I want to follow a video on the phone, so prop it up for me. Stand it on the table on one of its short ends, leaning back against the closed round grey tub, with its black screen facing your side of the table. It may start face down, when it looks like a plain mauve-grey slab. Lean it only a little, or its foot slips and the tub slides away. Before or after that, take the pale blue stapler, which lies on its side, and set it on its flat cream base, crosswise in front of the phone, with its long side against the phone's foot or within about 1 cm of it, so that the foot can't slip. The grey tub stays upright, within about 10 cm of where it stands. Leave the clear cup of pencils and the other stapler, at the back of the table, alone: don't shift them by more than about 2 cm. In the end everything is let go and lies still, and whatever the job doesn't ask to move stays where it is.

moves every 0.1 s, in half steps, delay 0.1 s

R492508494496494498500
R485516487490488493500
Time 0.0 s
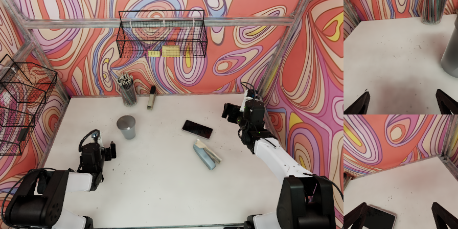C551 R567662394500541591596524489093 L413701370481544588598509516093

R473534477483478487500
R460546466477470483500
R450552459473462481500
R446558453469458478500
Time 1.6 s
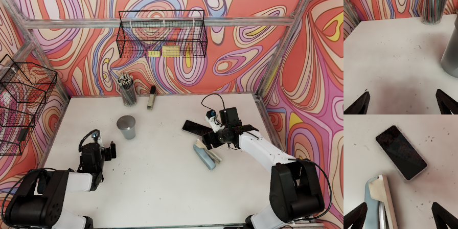C551 R542693372476586545587498550093 L413701370481544588598509516093

R476524469481476489500
R473524473482476491500
R475522473482478491500
R481518477484482493500
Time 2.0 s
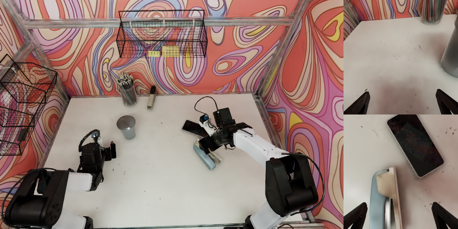C551 R539697369477590537582498557093 L413701370481544588598509516093

R483512479486484493500
R485510481488486495500
R485512481488486495500
R485512481488486495500
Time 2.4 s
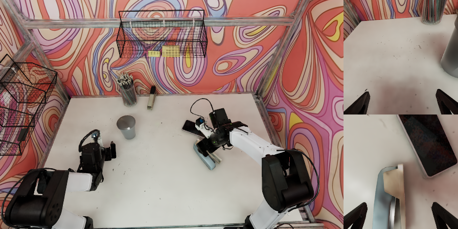C551 R537699366478593530578498563093 L413701370481544588598509516093

R487510483490488495500
R491506487492490496500
R495502490494494498500
R496498494494496498500
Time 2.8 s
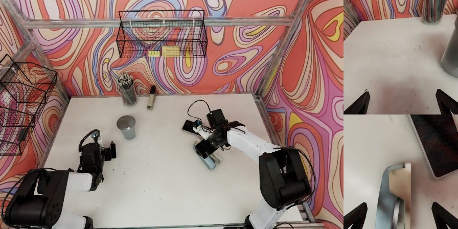C551 R535701365478594527575499566093 L413701370481544588598509516093

R496498494496496498500
R496498494496496500500
R496500492
R498500494
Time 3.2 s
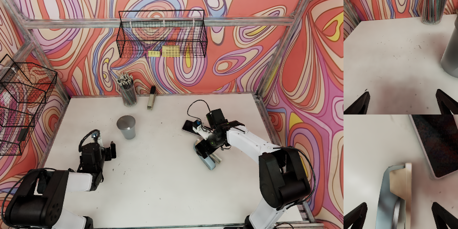C551 R535701365478594526575499566093 L413701370481544588598509516093

R496500496
R496500498
hold
hold
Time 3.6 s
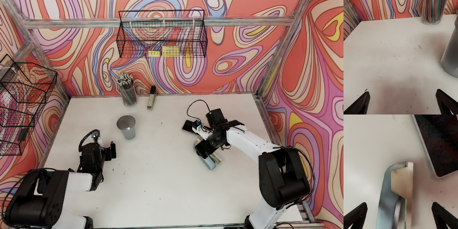C551 R535701364479594525574499567093 L413701370481544588598509516093

hold
hold
hold
hold
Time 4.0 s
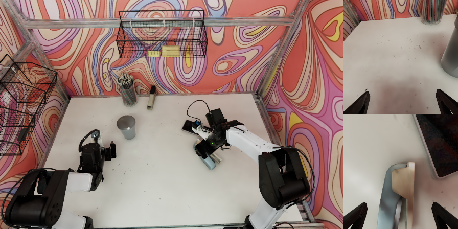C551 R535701364478594525574500567093 L413701370481544588598509516093

R496514504500500500484
R492524508500502500484
R487530511500502500491
R487528511
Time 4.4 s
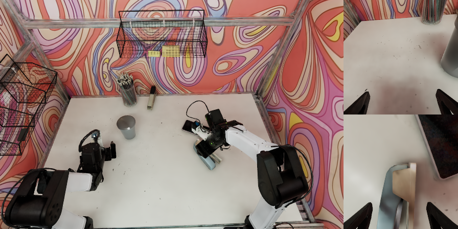C551 R534703364478595523574500568077 L413701370481544588598509516093

R489524511
R491520512504504500500
R493520510504506500500
R496522508
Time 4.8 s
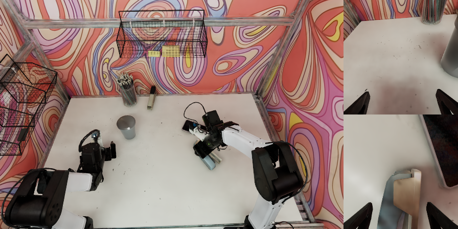C551 R532706366478595524573500568077 L413701370481544588598509516093

R498524506
R502522502
R504520498
R506514496
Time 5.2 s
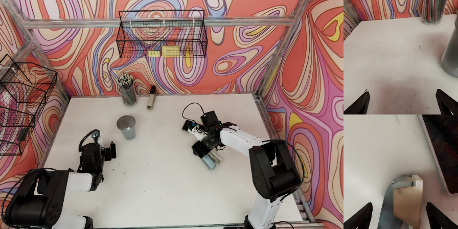C551 R531707367477594525573500568077 L413701370481544588598509516093

R506512496
R508514496
R508514494
R508512496
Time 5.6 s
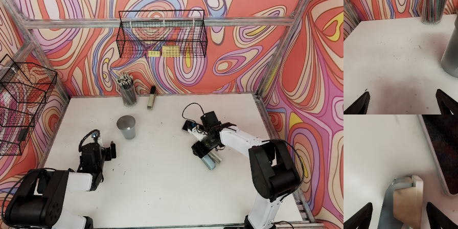C551 R531708367477594525574500568077 L413701370481544588598509516093

R506506498
hold
hold
hold
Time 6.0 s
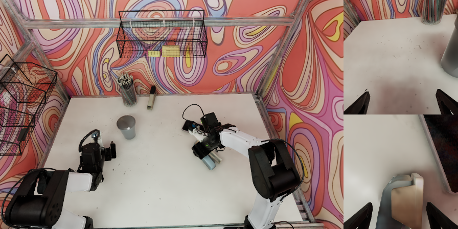C551 R531709367478594525575499566077 L413701370481544588598509516093

hold
hold
R500500500498500500460 L508498496498504496475
R500500500500500500460 L516496493496508494475
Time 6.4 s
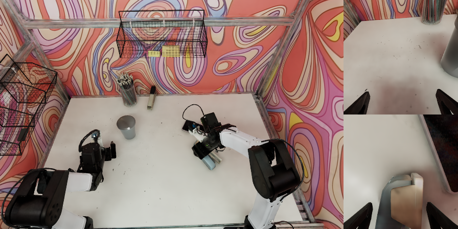C551 R531709367478594525575499566059 L413701370481544588598509516082

R500500500500500500460 L531492486493514488487
R502500500500500500460 L543486480491518483500
R502500500500500500460 L551486477489522479500
R502500500500500500460 L559492475485524477500
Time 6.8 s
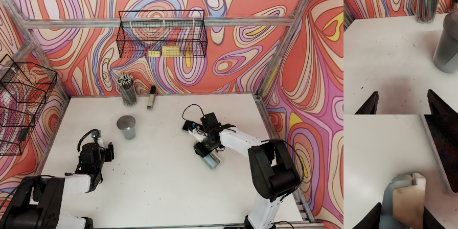C551 R531709367478594525575499567051 L416700368488547588599505511069

L561496475483524475500
L563492477483524475500
R492482500500504504490 L563486479485524473500
R480466499501510510490 L565478481487524473500
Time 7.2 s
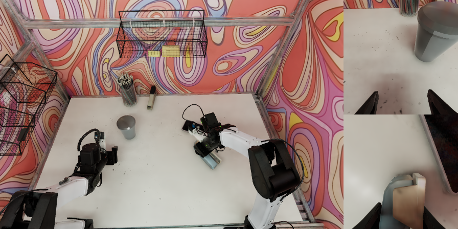C551 R531709367478594525575499566051 L425700363505555584600494498069

R460452498503522520490 L565476481489526473500
R438438495504532532490 L565474479489526473500
R420430494508536540490 L563472479489526473500
R408420497512538547490 L563470479489526473500
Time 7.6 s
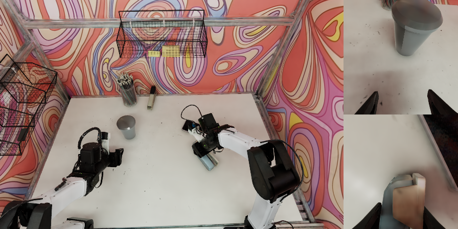C551 R527708364477594525582505557051 L434698359521558578598482487069

R405416509517542551490 L563468479489526473500
R403410519521544555490 L563468477489526473500
R403410525525546557490 L561468475490526471500
R400408527525546557490 L561466475490526471500
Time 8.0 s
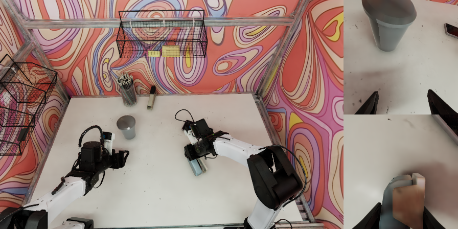C551 R517706360469591529589517542051 L441697356535560572593471478069

R400410529527546558490 L561466475490526471500
R400408531529546558490 L561464475491526474500
R402408533531548560490 L561462475491528474500
R402406535531548562490 L559460475491528474500
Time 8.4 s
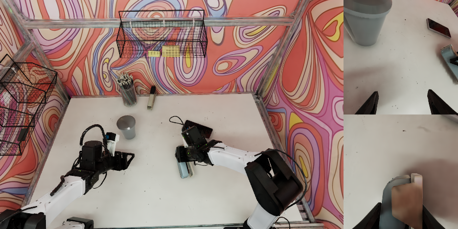C551 R506705358463584539592530524051 L449695352550559563586459471069

R402404537533548564490 L557460475492528472500
R402404539533550564490 L558462473492528472500
R404404541533550564490 L560466473489528473500
R406408543531552564490 L560468473489528473500
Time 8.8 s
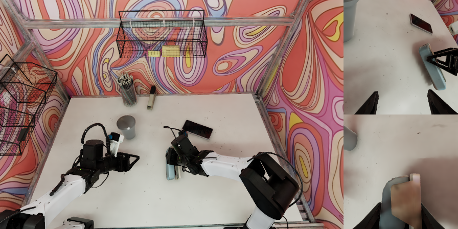C551 R495703356458575551589544508050 L456693348563556554577448463069

R418408544531548562490 L559472479489526475500
R424406542529546560490 L555478483489524477500
R442408541527534550490 L556488501495516484500
R456408540526524541490 L555490515501510488500
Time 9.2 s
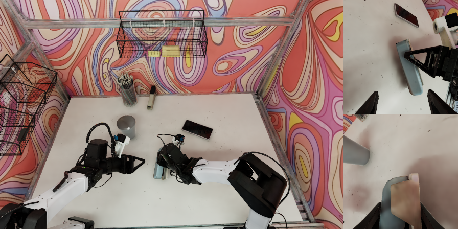C551 R487703356459566563582557494050 L463693343574553542567438460069

R464408540524516533490 L551490527505504490500
R466410540524512531490 L540488532508500492500
R464410538524508529490 L526480533510498495500
R462410536524506529490 L522478533510498495500
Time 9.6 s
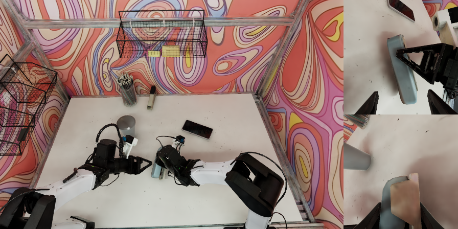C551 R486702357461564566579560489050 L470696343577552536564435459069

R462412534523504527490 L520478531510498495500
R466422528521502525490 L522482529510498497500
R475438519515502521490 L523486527508498496500
R485458509509500515490 L521484527508498496500
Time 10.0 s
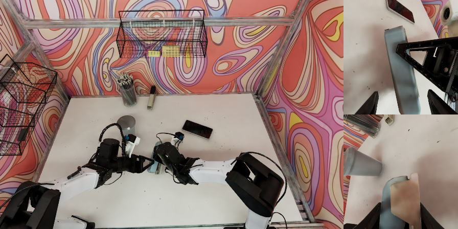C551 R483696360458557571575566491050 L472697345577552537563435458069

R492472504506500508490 L520484529508498496500
R496478502504498506490 L519482527508498496500
R496480502504498504490 L515480523508498496500
R498482502 L511478521508498496500
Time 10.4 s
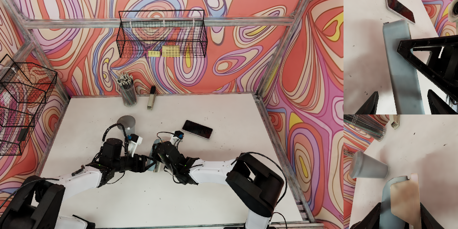C551 R482693361456553572572569493050 L474698346577552537563435459069

R498490500 L509478519508498496500
L509480519508498496500
R500504500 L509480517508500496500
R500506500 L507484514506500498500
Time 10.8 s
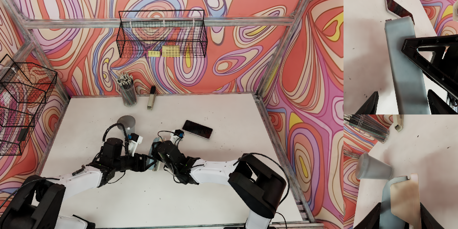C551 R482691361455551573571570494050 L475697347577550538563435458069

R500506500 L503488510
R500504500 L502496504
R500506498
R500506498
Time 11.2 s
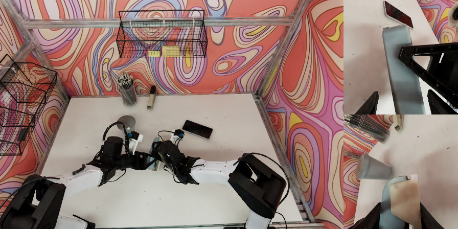C551 R482691361455551573571570494050 L475695349577549539563436457069

R500506498
R498506498
R498506498
R498506496
R498506496
R498506496
R498506496
R500506496
R500506498
R500506498
R500506498
R500506498
R500506498
R500506498
R500504498
R500506498 L500498500500500498460
R500504498 L500498500500500498460
L500502498500500500460
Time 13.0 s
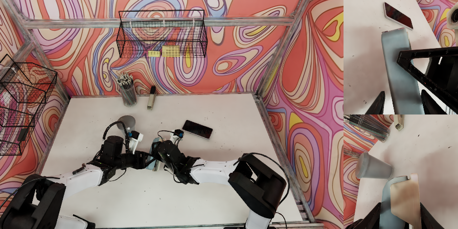C551 R481691361455552573571570495049 L476695349578549539563435457044

L496506498500498502463
L494504500500498502463
L494504500500498502463
L494504500
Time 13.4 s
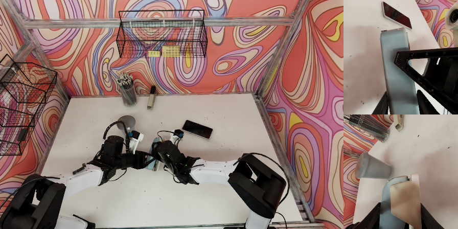C551 R481691361455552573572570495049 L476695349578549539562435457038

L496504498
L498504498
L498504498
L496504498
L496504498
L496504498
L498504496
L498504496
L498504496
L498502498
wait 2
R502500502500502502540
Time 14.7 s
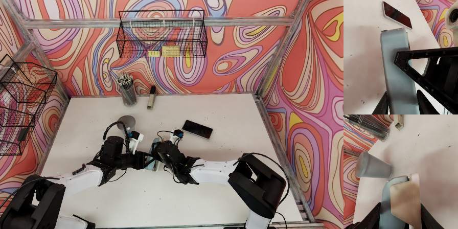C551 R481691361455552572572570495049 L476695349578549539562435457038

R502500502500502502540
R500498500500502502536 L502502498500502500465
R506516492498500494506 L510480507506504494465
R511524491496500492500 L515468515511504491465
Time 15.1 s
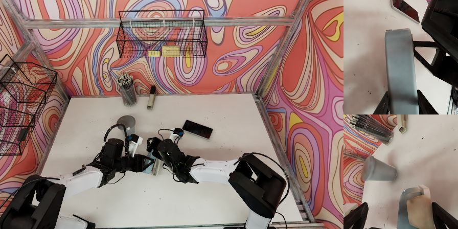C551 R480688362454549574568573495091 L474699347575554538567436461036

R511524491497498490500 L515468515511504491490
R511524491496500492500 L513468515511504491490
R511524491496500492500 L513468515511504491490
R521512475496500492500 L513470515509504490490
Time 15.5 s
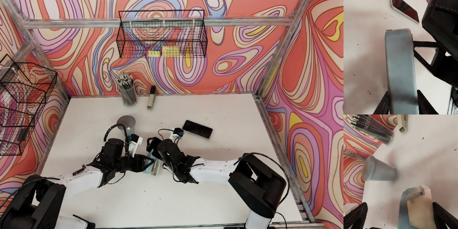C551 R480689362453549574568573495092 L474698347575553538566436460036

R530498462496500492500 L511476513508502492490
R552480463501492488500 L506484508504502494490
R566466473505484486500 L502494504
R574480500507472478500 L492500504500506504490
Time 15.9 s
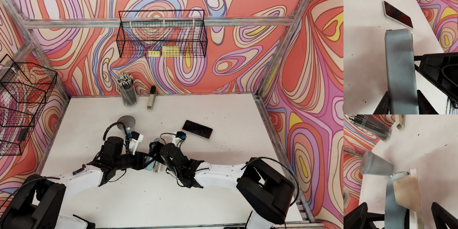C551 R484687356453550572570571497092 L476695349578549539563436456036

R573502522506464470500 L484504505503512510490
R566522534506456464500 L468504508509522521490
R559532529506450462500 L458510508512532529490
R551530525506446464500 L452516499512540535490
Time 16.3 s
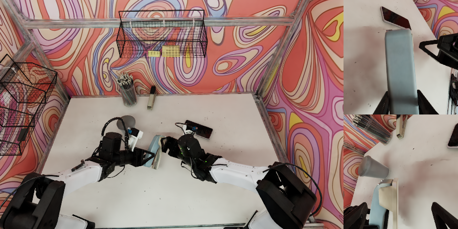C551 R497684362450552570577563508092 L474692352578549538562440449036

R547526523508444466500 L452522489510546539490
R543524524508444466500 L451526477508548540490
R538520530508444466500 L450528469506550540490
R534522536508444468500 L444528467504550538490
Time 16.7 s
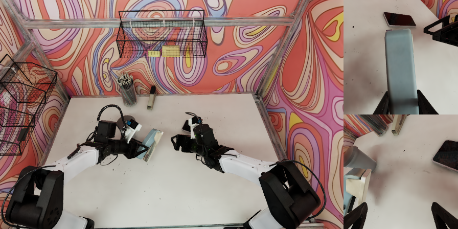C551 R508687369447558562583548527092 L467690360575558533561459432036

R536532536506444466500 L440528465500550538490
R536540532504444466500 L436530465498550538490
R536542530502444466500 L432530464498550540490
R537542528500444468500 L426534462496550542490
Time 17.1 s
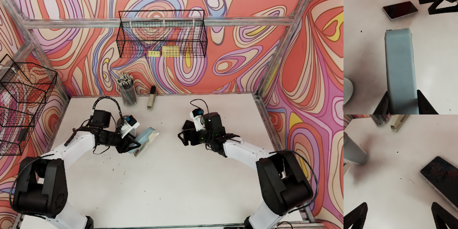C551 R515690378444564553582532547092 L458689365570567526551479417036

R539542526500444468500 L422538460492550542490
R539544524498446468500 L422542456488550541490
R539548522496446470500 L422542454486550541490
R539550520494446470500 L425544450482550539490
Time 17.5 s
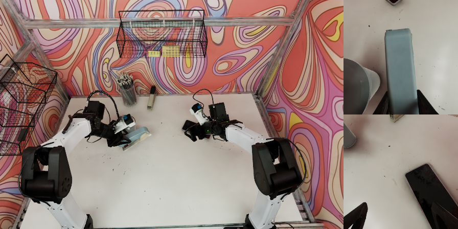C551 R522693386445571544574516566092 L447690371560577521535498406036

R541550516492450472500 L431544446480550537490
R530542500489460479500 L449538437475538527490
R526540493489464483500 L462538428471532522490
R523536491489468485500 L470536426469528516490
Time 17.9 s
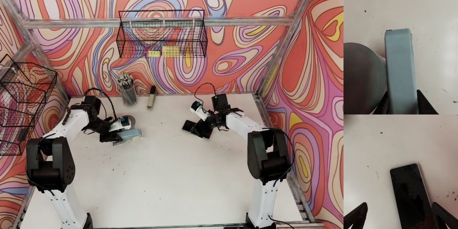C551 R528698393449579535561504579092 L437693375549586516516509402036

R522534499489470487500 L472536428467524514490
R524532499489476489500 L476534431467520512490
R522530495486480491500 L482528427466512508490
R521530491486482491500 L488522423466508506490
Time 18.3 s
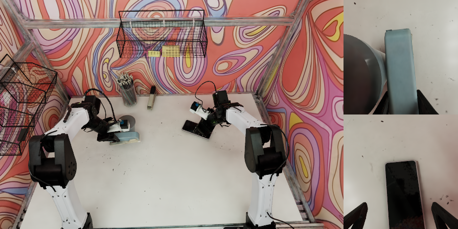C551 R531699396451582530550499587092 L434696376544589513505512401036

R519530491486486493500 L492516423464504502490
R521530491486486493500 L494516424464502502490
R522530493486488493500 L494516424464502502490
R520528493488490493500 L496516424464500502490
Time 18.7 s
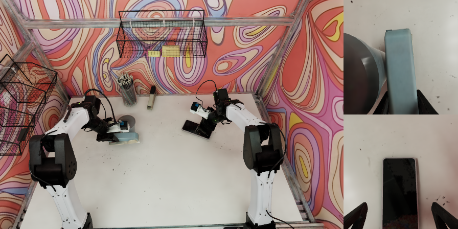C551 R532700397453584526543496590092 L433697376543589513502513401036

R517526489488494497500 L496514426464500500490
R511524485486496499500 L498514430466500500490
R509524484486498501500 L501512436470500498490
R509524486486500501500 L503510444474500499490
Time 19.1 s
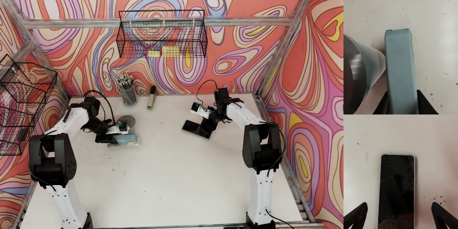C551 R534701397454585525540495592092 L432697373542590508502508400036

R509522486486500501500 L504508454478500499490
R507520488488502501500 L504506460482500499490
R500510492492500502500 L504506470486500499490
R496502494 L503504480490500499490
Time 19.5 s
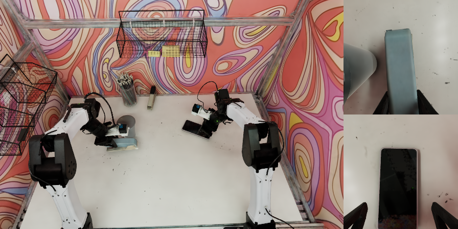C551 R535704396455587521540499592092 L433698369542591502502501400036

R494496498 L503500490
R494496500 L502500496
R496498500
R496498502
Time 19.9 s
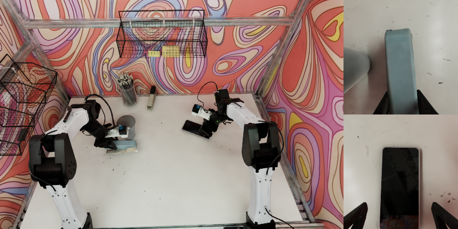C551 R535704396454587520540500592092 L433698367543590499502497400036

hold
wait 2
L506508500
L512514501
L514518501
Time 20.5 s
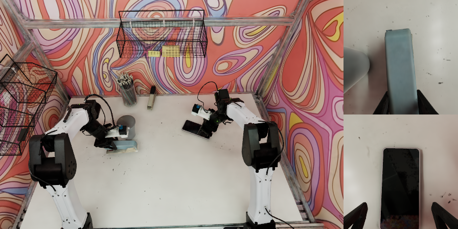C551 R535704396454587519540501592092 L433699366543590498502497400036

L516516505
L512514509
L507516510
L503520510
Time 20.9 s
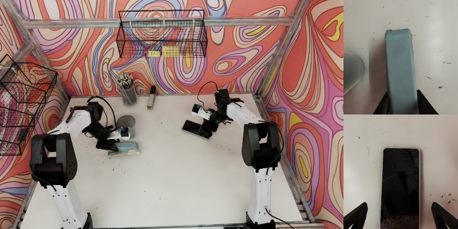C551 R535704396454587519540501592092 L434701366542590497502496400036

L503522510
L503516510
L501510510
L501508510
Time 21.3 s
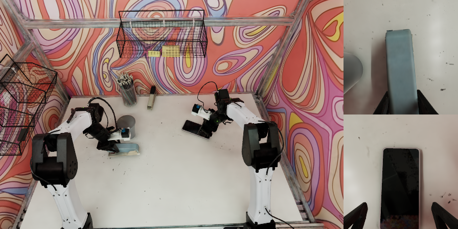C551 R535704396454586520540500592092 L435703366543590497502496400036

L501508510
L501508510
L501508510
L501508510
L499506512
L499504510
L499504510
